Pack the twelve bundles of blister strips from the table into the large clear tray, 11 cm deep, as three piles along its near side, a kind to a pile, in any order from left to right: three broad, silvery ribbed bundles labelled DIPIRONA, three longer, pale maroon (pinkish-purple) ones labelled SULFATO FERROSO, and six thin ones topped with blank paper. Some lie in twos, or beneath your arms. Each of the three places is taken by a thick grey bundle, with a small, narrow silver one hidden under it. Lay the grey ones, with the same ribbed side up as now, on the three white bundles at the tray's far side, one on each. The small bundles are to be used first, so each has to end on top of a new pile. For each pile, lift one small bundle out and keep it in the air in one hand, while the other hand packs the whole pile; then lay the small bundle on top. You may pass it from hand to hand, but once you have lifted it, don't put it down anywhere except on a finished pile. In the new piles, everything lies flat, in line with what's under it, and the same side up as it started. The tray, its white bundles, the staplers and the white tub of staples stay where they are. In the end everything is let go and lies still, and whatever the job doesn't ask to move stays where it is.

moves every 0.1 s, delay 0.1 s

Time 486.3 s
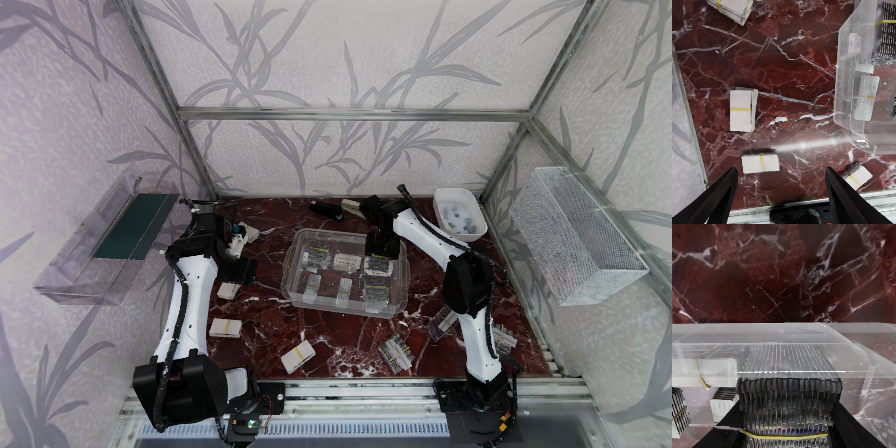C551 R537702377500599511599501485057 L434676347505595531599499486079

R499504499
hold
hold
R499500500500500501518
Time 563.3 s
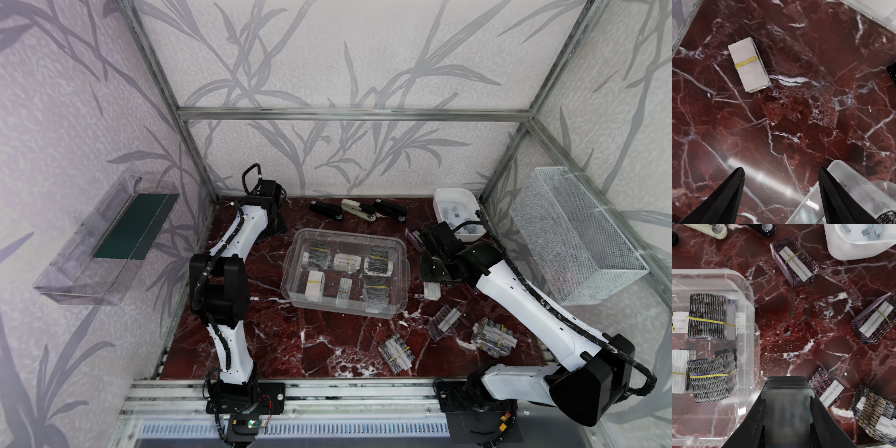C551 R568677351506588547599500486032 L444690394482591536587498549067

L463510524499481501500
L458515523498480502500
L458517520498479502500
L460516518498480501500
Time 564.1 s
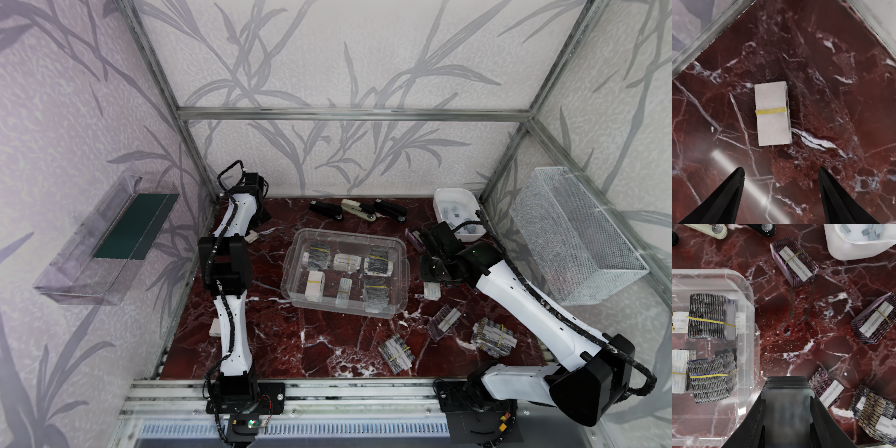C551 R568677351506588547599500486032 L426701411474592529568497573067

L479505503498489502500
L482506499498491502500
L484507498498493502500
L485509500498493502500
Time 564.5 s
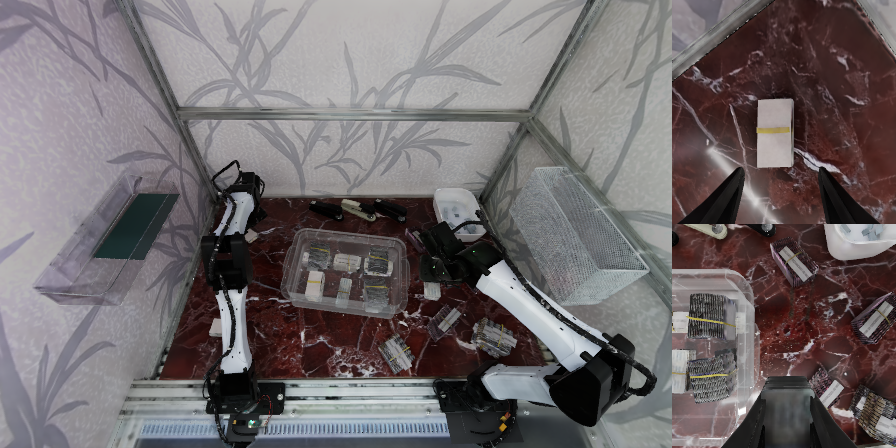C551 R568677351506588547599500486032 L422705414472592526562497578067

L485509501498494502500
L486507501498494502500
L486506499498494502500
L486505499499494502500
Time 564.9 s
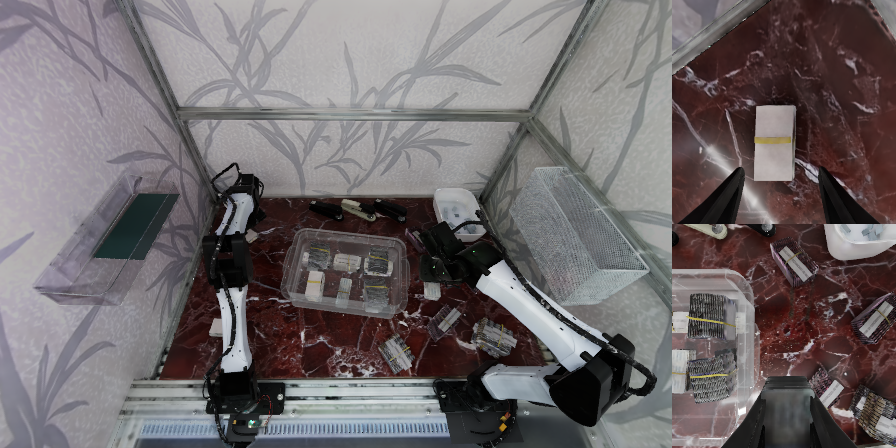C551 R568677351506588547599500486032 L420708416472593525560497580067

L486505499499494503500
L487504499499495503500
L489502499499495503500
L489499499499496502500
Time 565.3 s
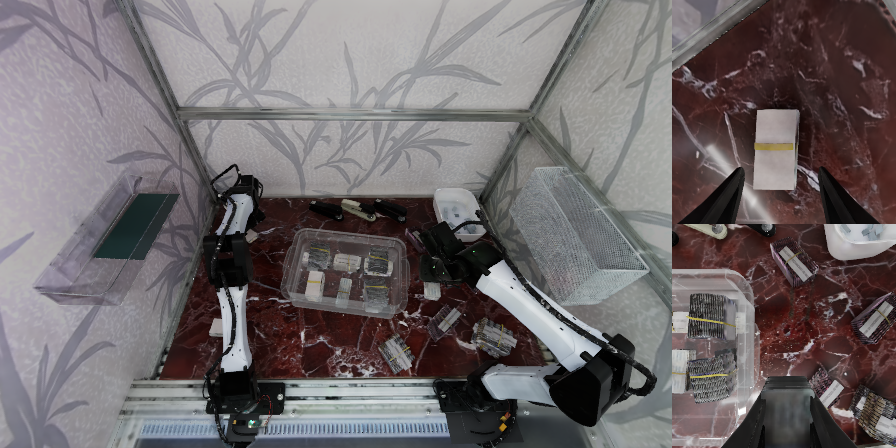C551 R568677351506588547599500486032 L419710416471593524559498581067

L490497499500496502500
L490497497499496502500
L490499496499496502500
L491499496499496502500
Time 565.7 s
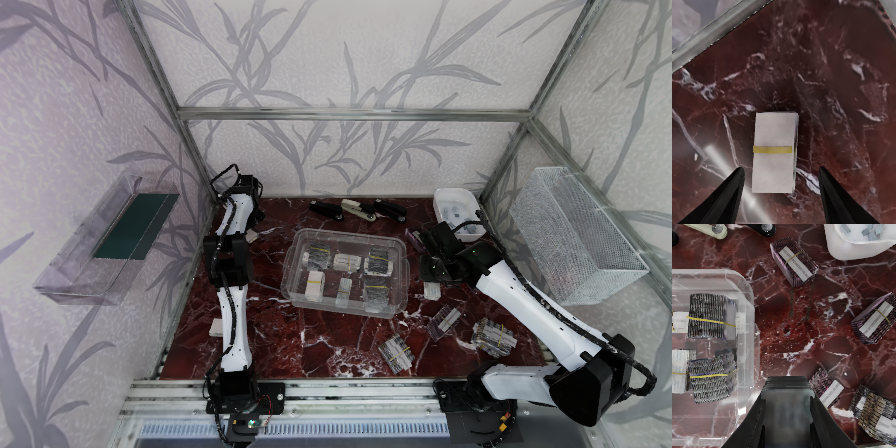C551 R568677351506588547599500486032 L418710417471592524558497581067

L494500497499497502500
L497500498
hold
hold
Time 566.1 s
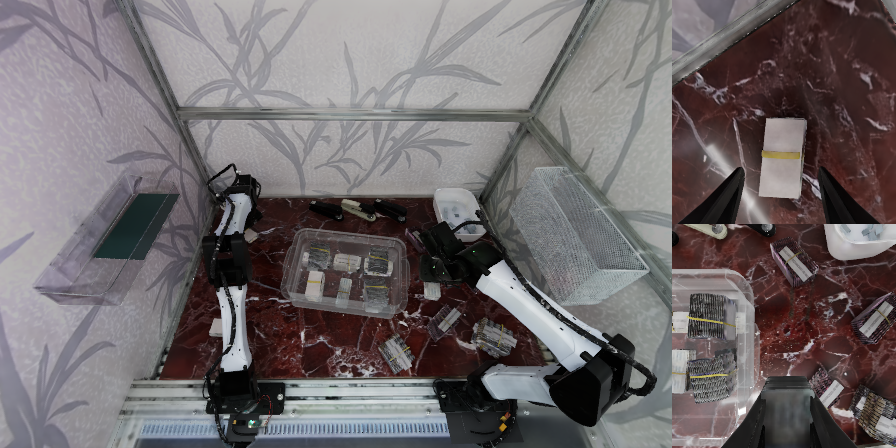C551 R568677351506588547599500486032 L416710416468592523556499583067

hold
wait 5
L501507504501504500500
L500512508501506500500
L499514509502507500500
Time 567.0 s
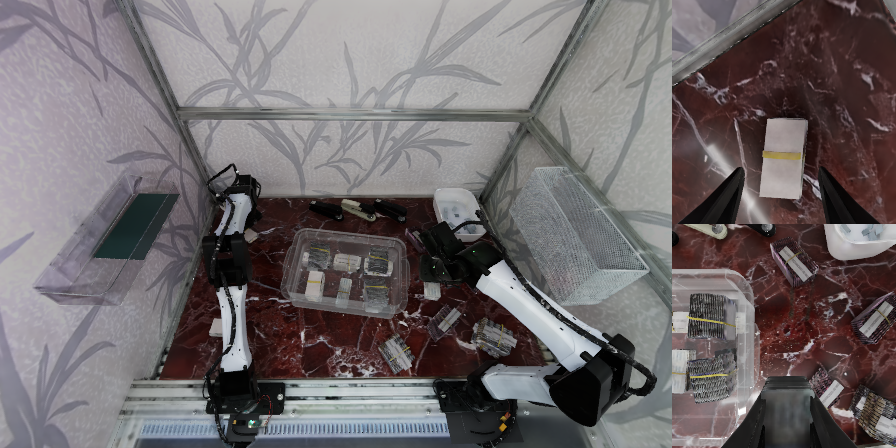C551 R568677351506588547599500486032 L416710416468592523556499583067

L500514507501506500500
L500515503500505499500
L500514502500503499500
L501514500
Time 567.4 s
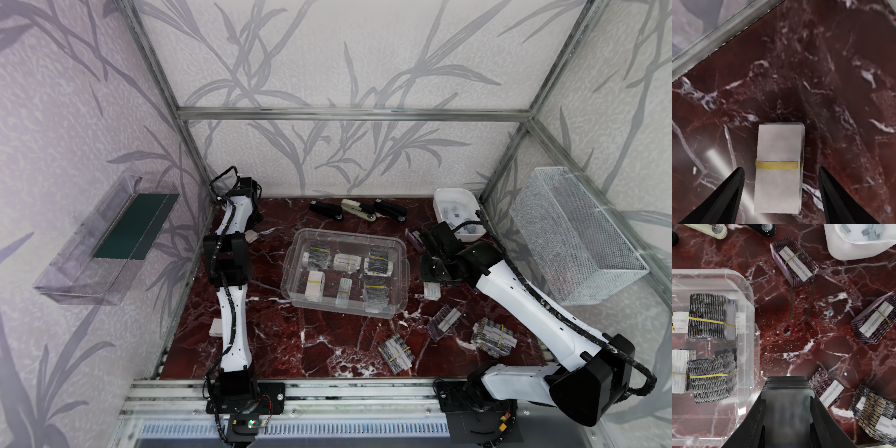C551 R568677351506588547599500486032 L416713417468591524559499581067

L500515500
L500514499
L500511501500502498500
L500507501
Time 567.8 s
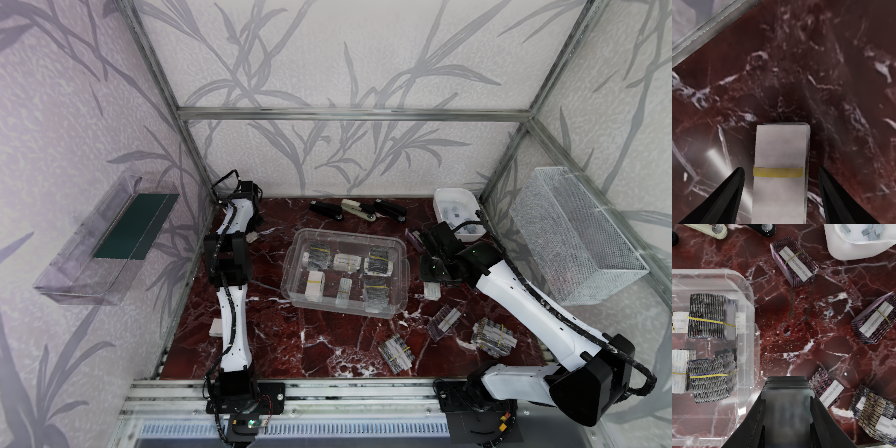C551 R568677351506588547599500486032 L416717417468592523559500581067

L500504502
L500503502
L500503502
L500503502
L500503501
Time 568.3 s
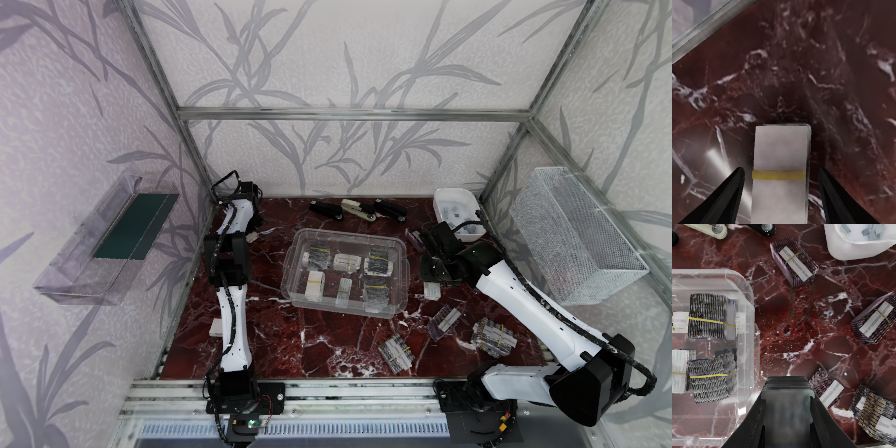C551 R568677351506588547599500486032 L416717417468592524560500580067

L501503500
L502503500
L502502499
hold
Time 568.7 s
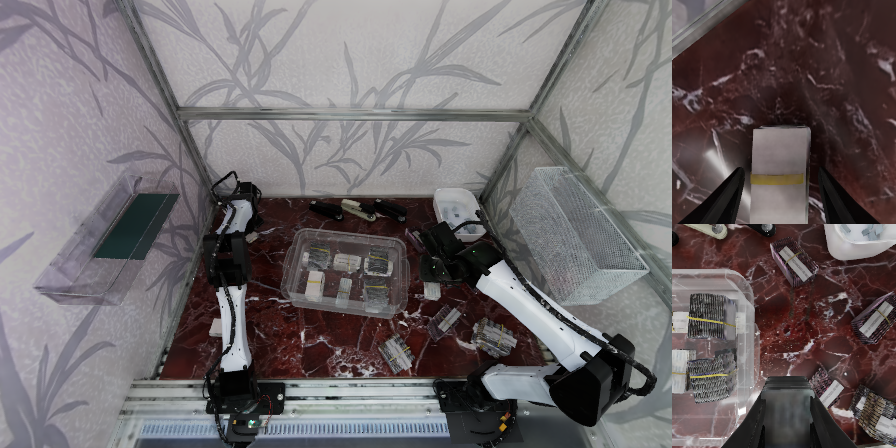C551 R568677351506588547599500486032 L416718417470592524561499580067

hold
hold
L500500499500500501460
L500500500500500501460
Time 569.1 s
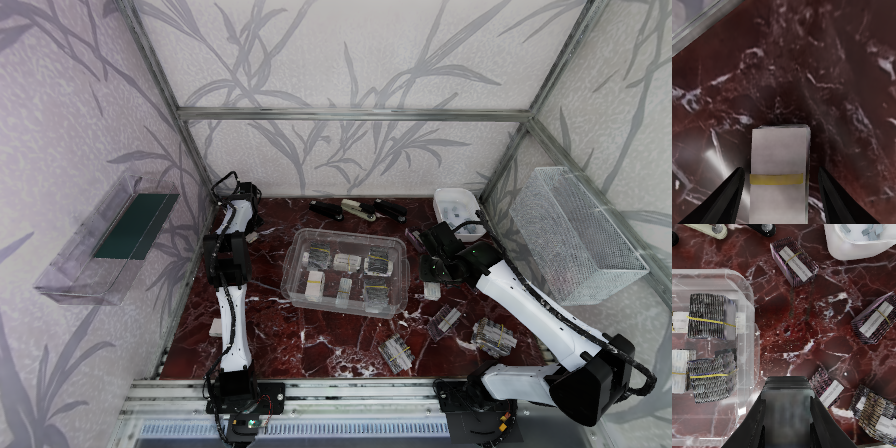C551 R568677351506588547599500486032 L416718417470592524561499580058

L500499500500500501460
L500499500500500501460
L500499500500500501460
L500499500500500501460
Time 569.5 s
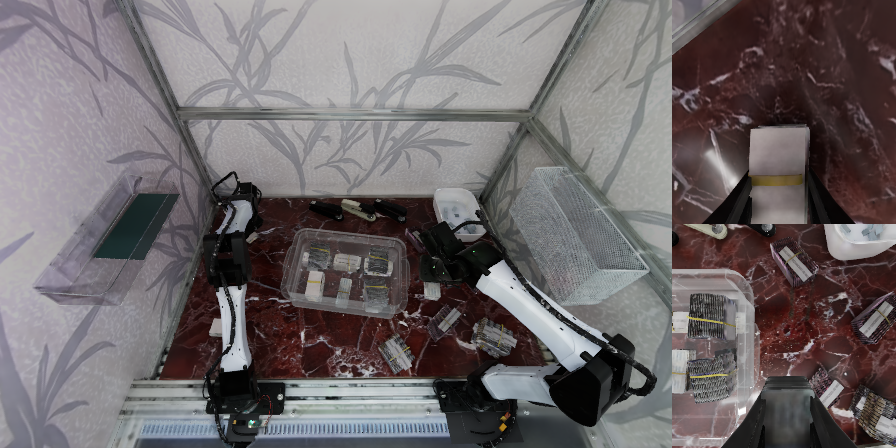C551 R568677351506588547599500486032 L416718417470592524561499579045

L499491497499500500490
L499482495498500500490
L499473497
L500464501501500501490
L500471503
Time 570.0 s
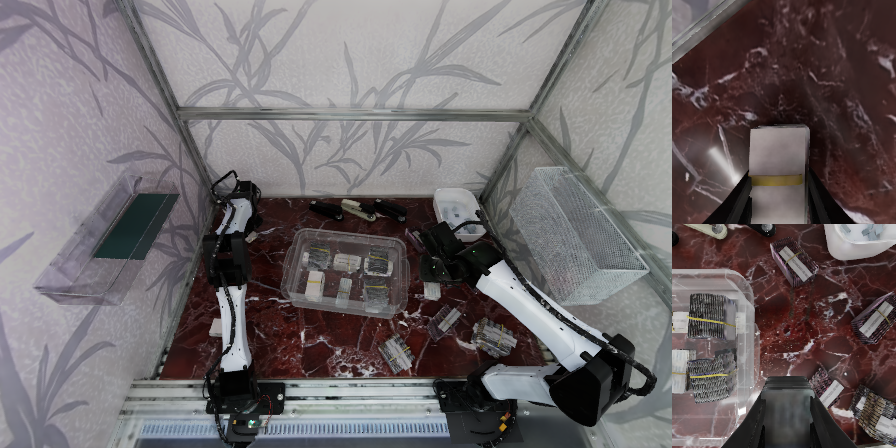C551 R568677351506588547599500486032 L416715417470592524561499579045

L500484498
L499490496
L499489499
L499489500
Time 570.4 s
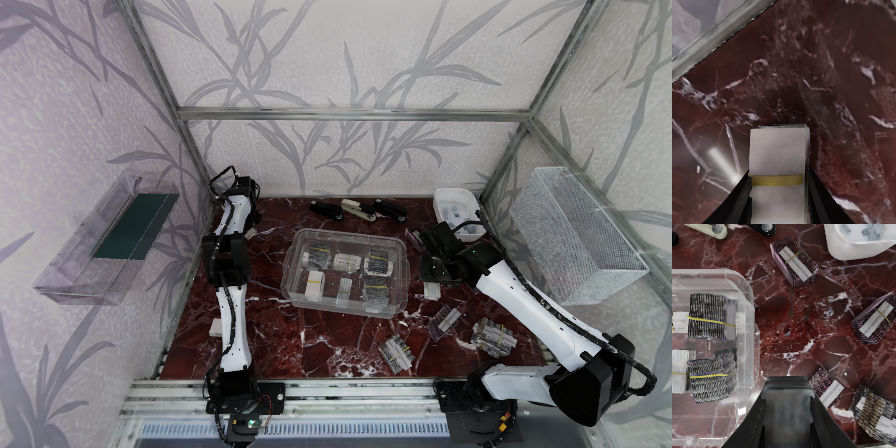C551 R568677351506588547599500486032 L416712417470592524561499579045

L499489500
L498489501
L498489502
L499490502
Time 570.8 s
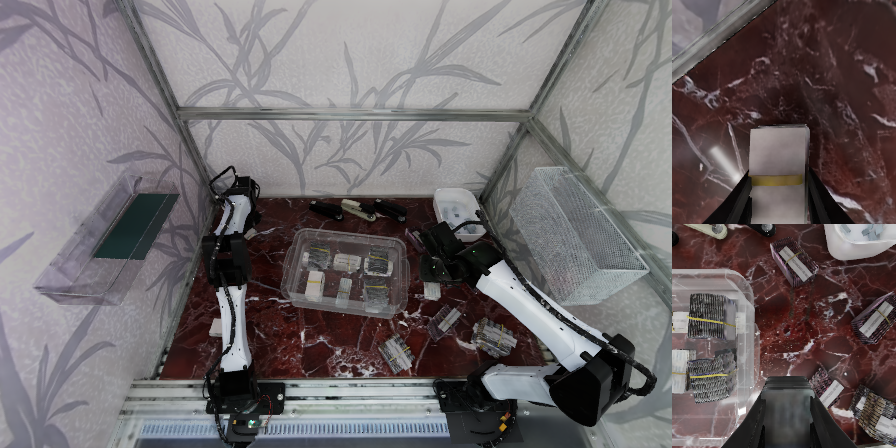C551 R568677351506588547599500486032 L416712416470593523561500579045

L499492502
L500495500
L500495501
L500495501
L500495501
L500496501
L500496501
L500496501
L500496501
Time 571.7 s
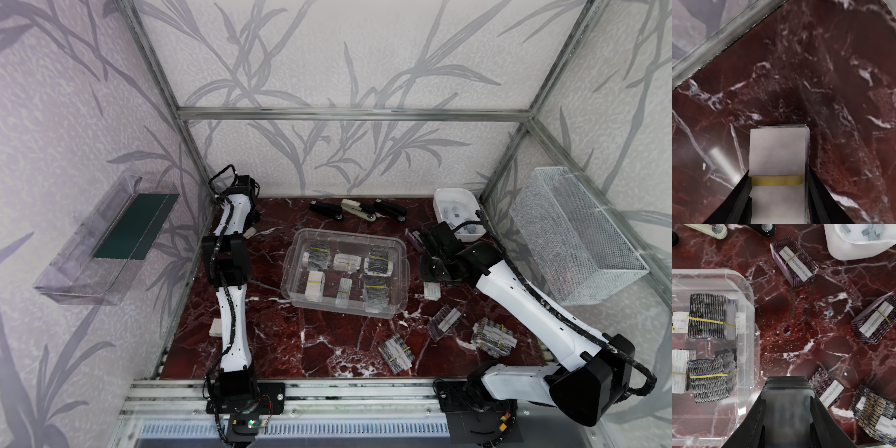C551 R568677351506588547599500486032 L415710417469592523561500580045

L500497501
hold
hold
hold
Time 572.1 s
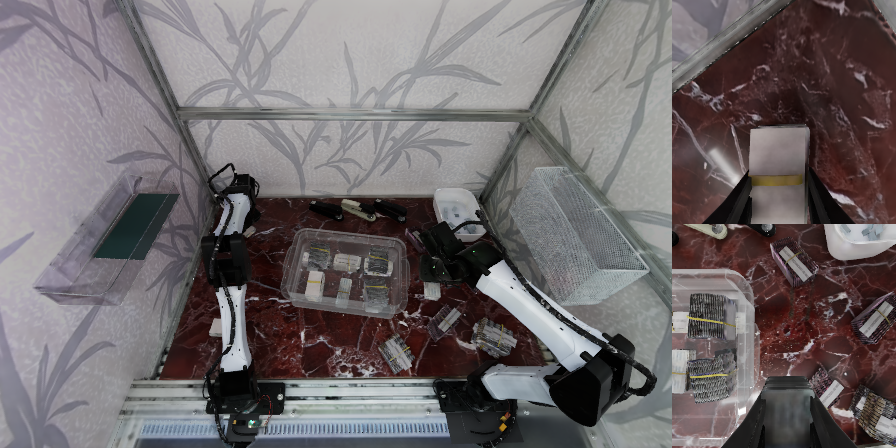C551 R568677351506588547599500486032 L415709417469592524561499580045

hold
L510488493499504499490
L519476486499509499490
L529471479499513499490
L537474475498517499490
L541483476498518498490
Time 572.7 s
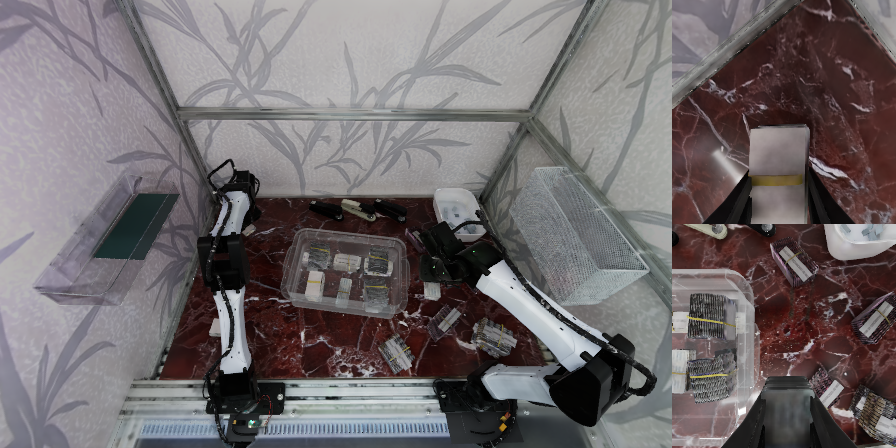C551 R568677351506588547599500486032 L419700412470592527565499576045

L532496484498515498490
L531500484497514497490
L532499483498515497490
L536495478497516497490
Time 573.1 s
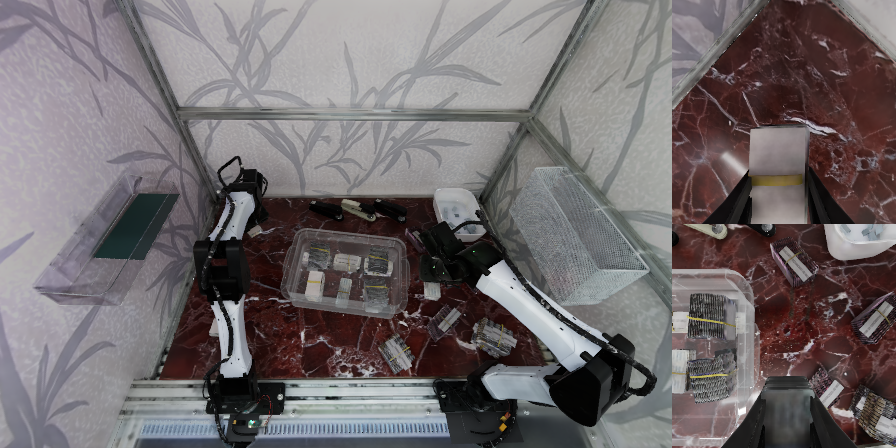C551 R568677351506588547599500486032 L428693405473592529575500566045

L533494482498514497490
L533493483499515497490
L534498478498515498490
L538500474496517498490
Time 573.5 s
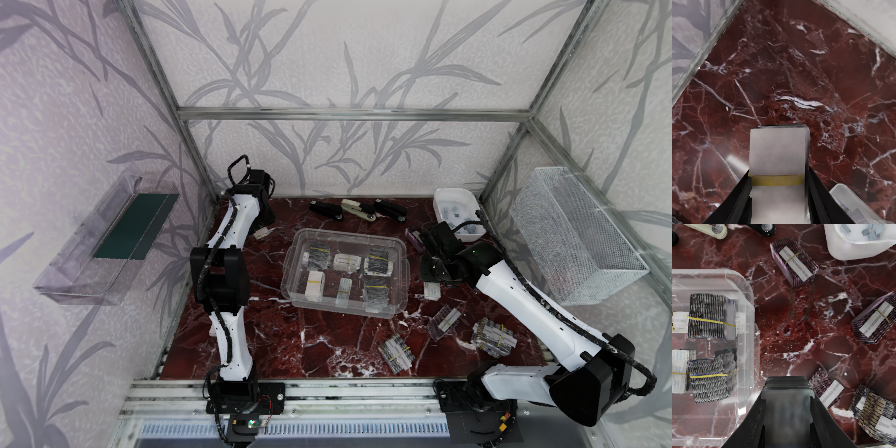C551 R568677351506588547599500486032 L436687399478592533583500556045

L533500481498514498490
L534500482498515498490
L534504477497515498490
L538505474497517498490
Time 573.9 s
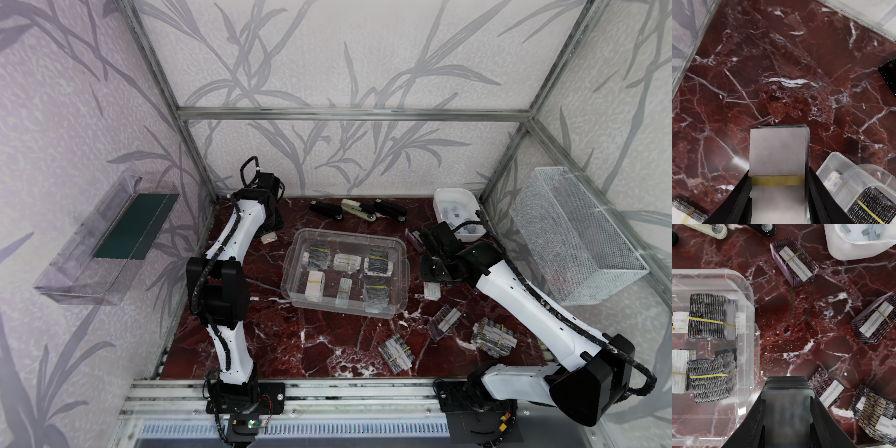C551 R568677351506588547599500486032 L446682391482591536589500545045

L533505479497514498490
L534505480498514498490
L535508479498515498490
L540512473497517498490
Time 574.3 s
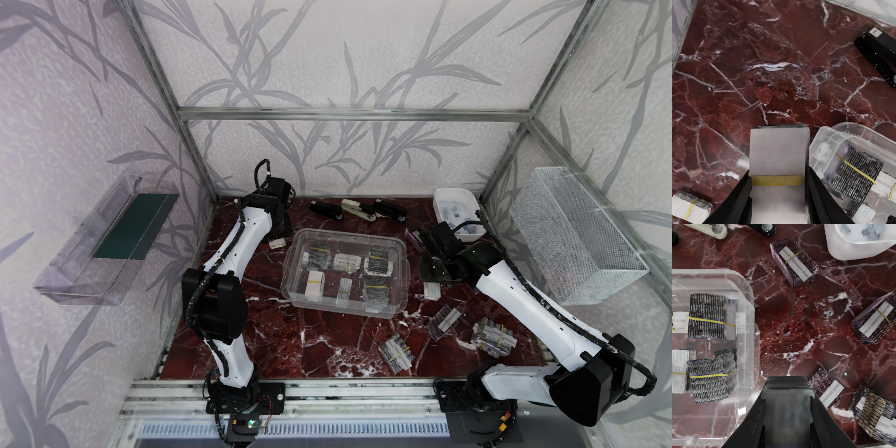C551 R568677351506588547599500486032 L455679384487591539595500533045

L535511480498514498490
L535511482500514498490
L536514482500515498490
L541517477499517498490
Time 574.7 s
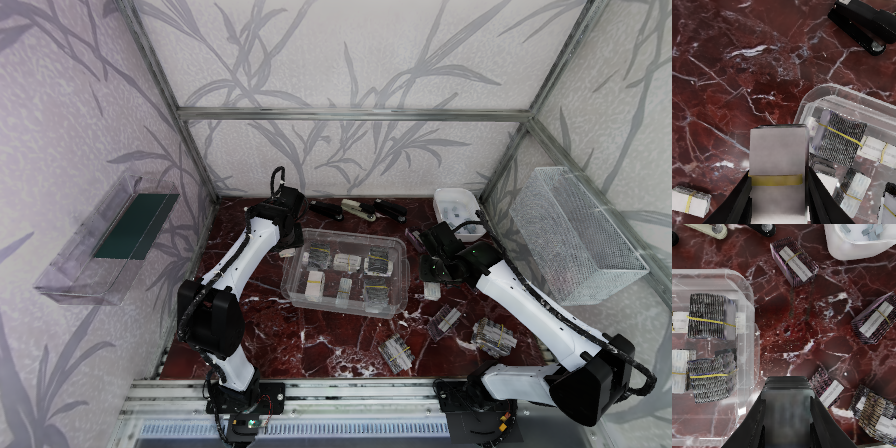C551 R568677351506588547599500486032 L464679376492591540598500519045

L535515483499514498490
L534518484500514497490
L534524482500514498490
L538528477499516498490
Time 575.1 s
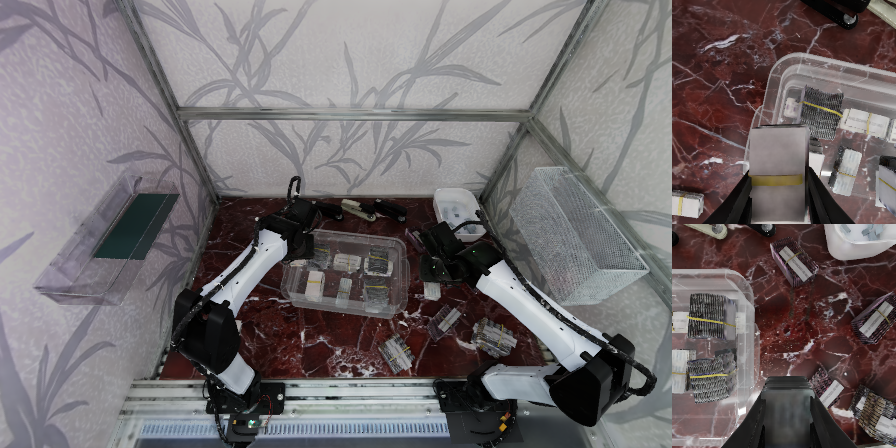C551 R568677351506588547599500486032 L474681368497591542600500506045

L533524483499514497490
L527527489500511497490
L522531492500509497490
L521534492499509498490
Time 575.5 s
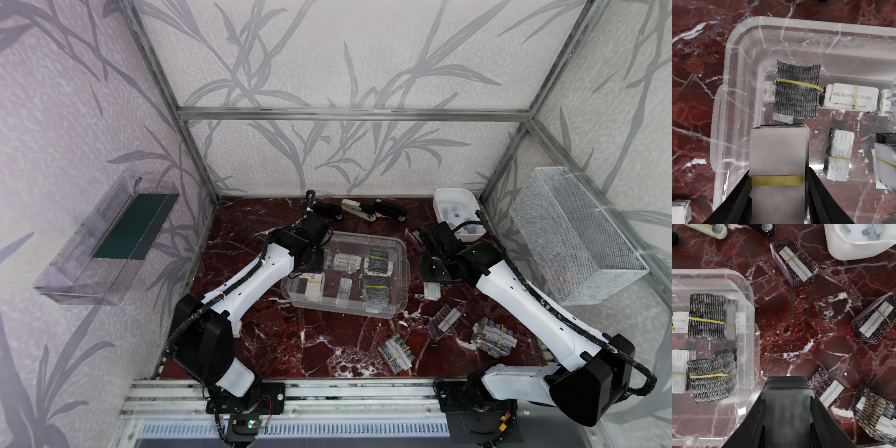C551 R568677351506588547599500486032 L481686361503591542600500494045

L520531493499508498490
L515526497499506498490
L511525498498504498490
L508524498498503498490
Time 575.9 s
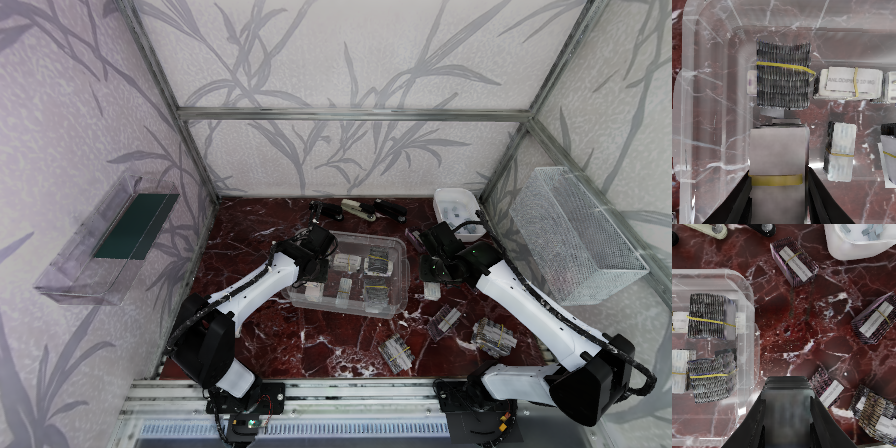C551 R568677351506588547599500486032 L484693359504591541599500489045

L507524498497503499490
L506524497497503499490
L506523497496503499490
L506525496496503499490
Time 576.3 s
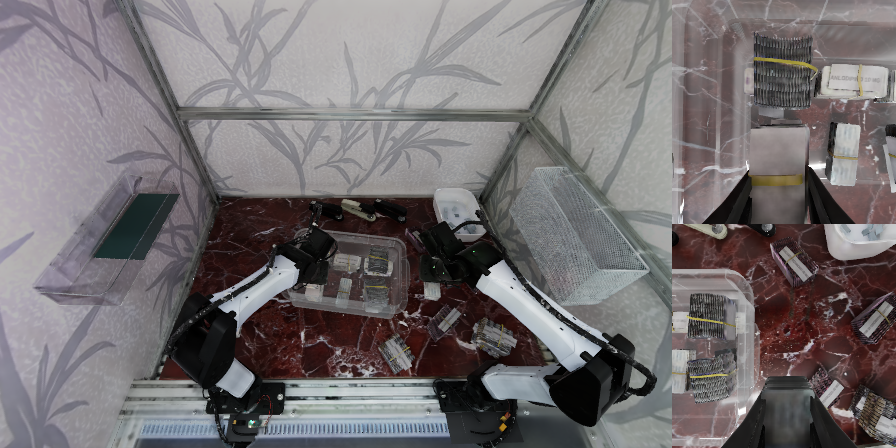C551 R568677351506588547599500486032 L484695359505591542599500489045

L506523496496503500490
L506522497496503500490
L506519497496503499490
L506519497496503500490
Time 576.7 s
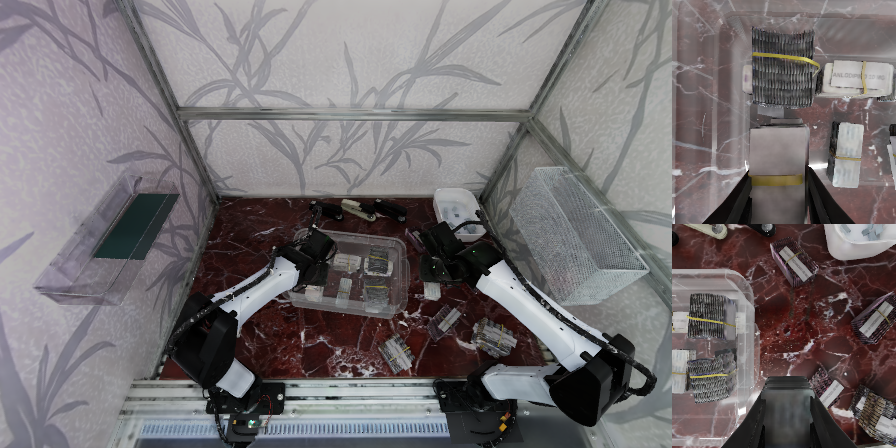C551 R568677351506588547599500486032 L484696359505591542599500489045

L506519496496503500490
L505519496496503500490
L505518497496502500490
L504512498497502500490
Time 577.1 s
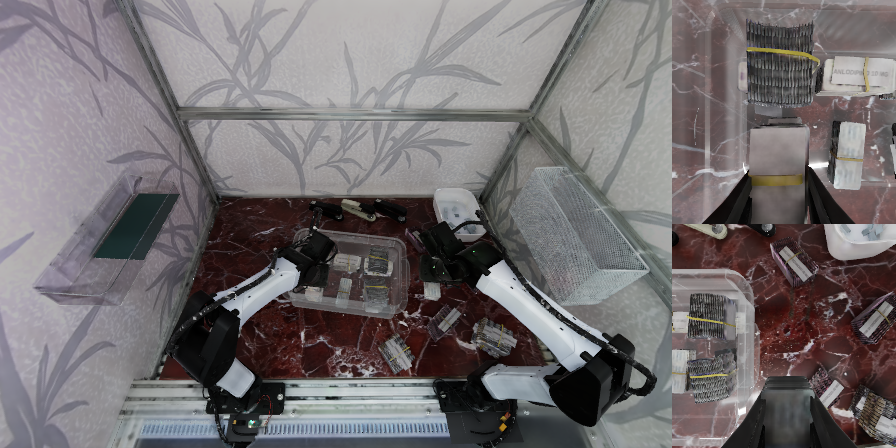C551 R568677351506588547599500486032 L484699358505591540599500488045

L503505500
hold
hold
hold
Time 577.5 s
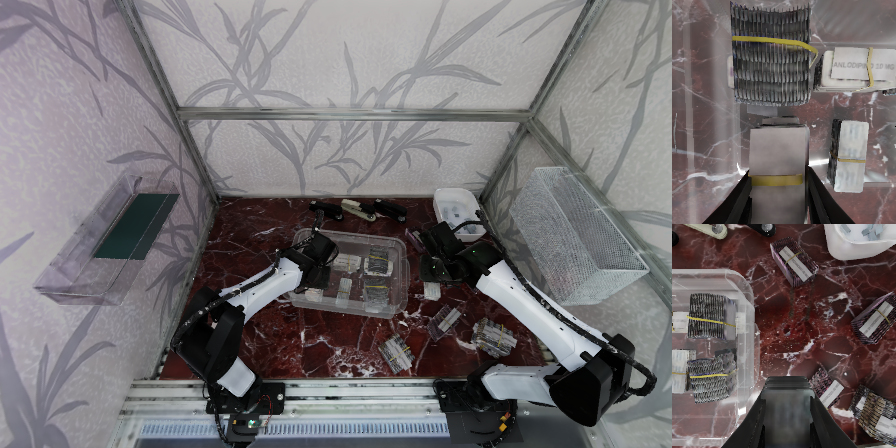C551 R568677351506588547599500486032 L485701358506592539599499486045

hold
L499500499500500500515
L499500499500500500515
L500500499500500500514
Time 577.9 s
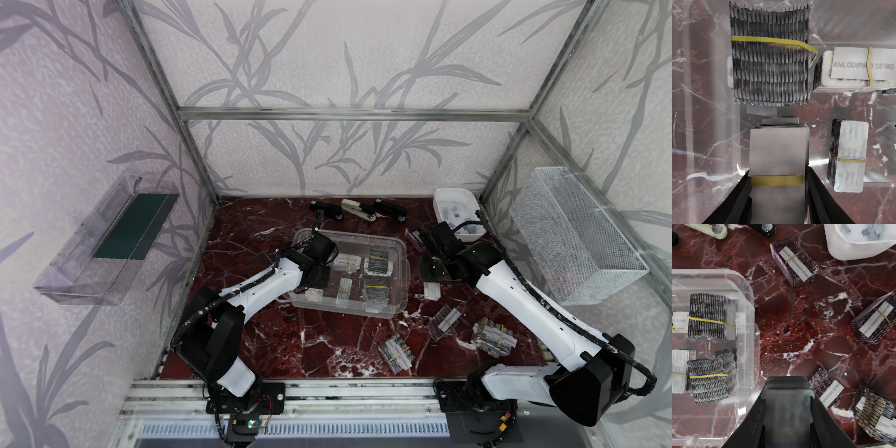C551 R568677351506588547599500486032 L485701358506592538599499486051

hold
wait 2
L497485497498499501500
L495471493497499502500
L491456493498495501500
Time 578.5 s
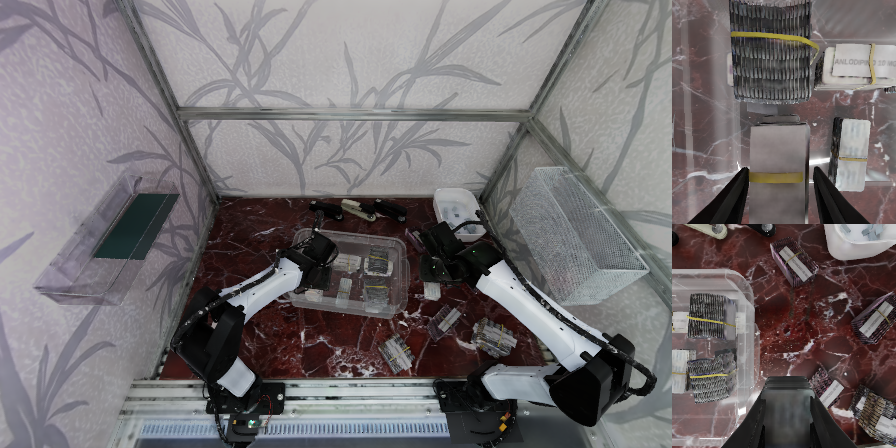C551 R568677351506588547599500486032 L485701357505593537599500486058

L488448495500492500500
L478458490501485499500
L469470487500480500500
L458484483499475501500
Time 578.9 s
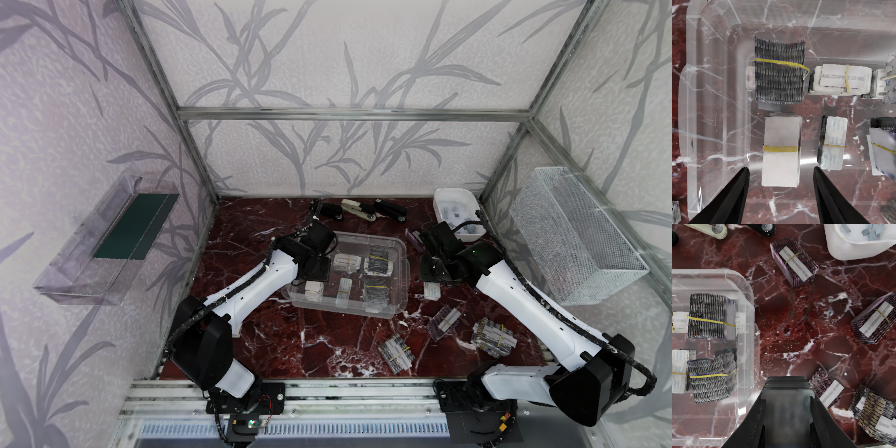C551 R568677351506588547599500486032 L484688356505592538600498491058

L452490483499471502500
L448493482499469502500
L447496480498468502500
L448497479498468502500
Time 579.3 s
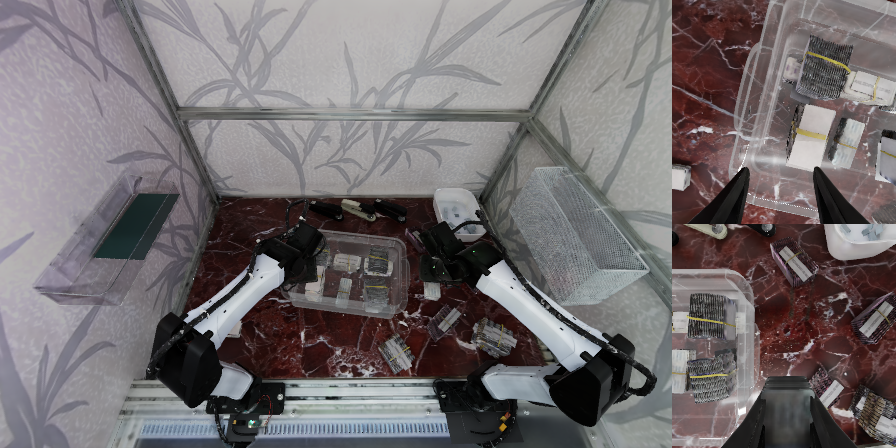C551 R568677351506588547599500486032 L473685352497592538599497515058

L449497479498469502500
L450499478498469502508
L451501478498469502508
L452504478498469502508
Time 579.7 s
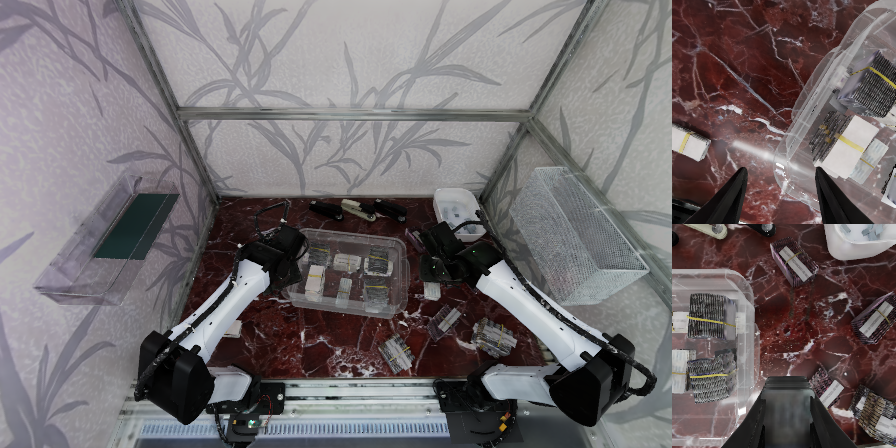C551 R568677351506588547599500486032 L460684348488593535591496542064

L453506477498470502500
L454509477498470501500
L456511477498470501500
L458513477497470501500
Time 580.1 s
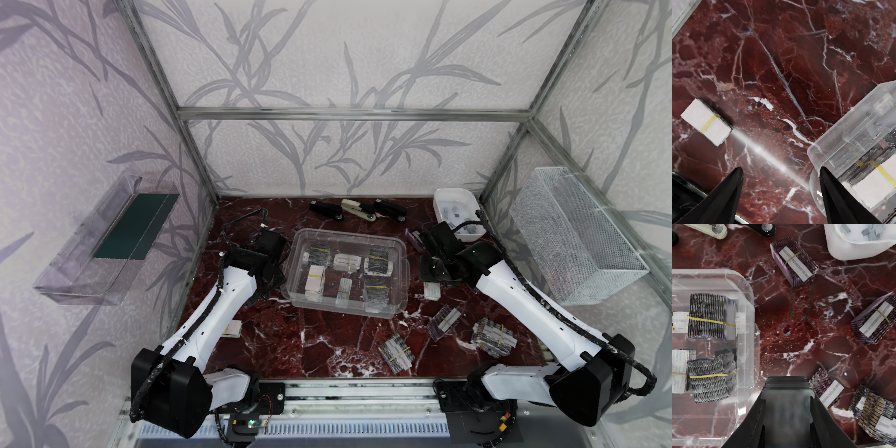C551 R568677351506588547599500486032 L447687343480594529575496566070

L459516477497471501500
L460518477497471501500
L461520477498471501500
L462520480499472500500
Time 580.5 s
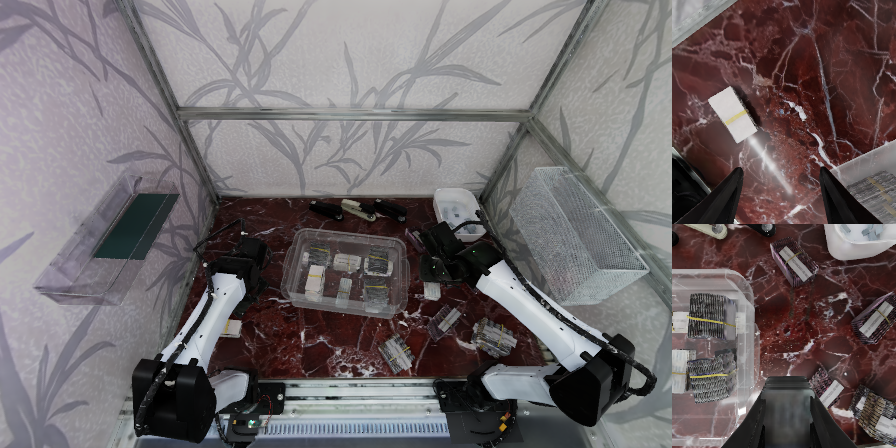C551 R568677351506588547599500486032 L436693337474595519554498584070

L463521481500472500500
L466521483501474500500
L471519485501477499500
L476516488501480499500
